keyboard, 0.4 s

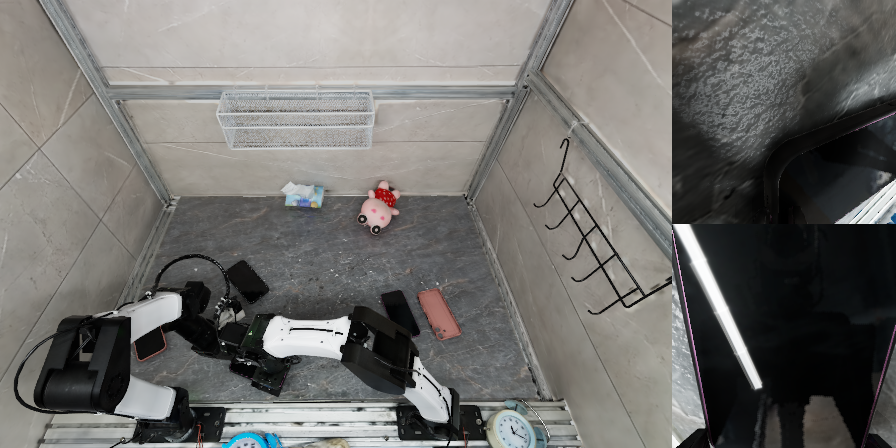R -140 863 225, 2 100 -1, 32 1 95, 71. L -271 870 268, 51 83 -22, 79 -55 -26, 11. Camera 888, 0 77 64, 100 0 0

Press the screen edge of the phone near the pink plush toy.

R> x2 L> w1
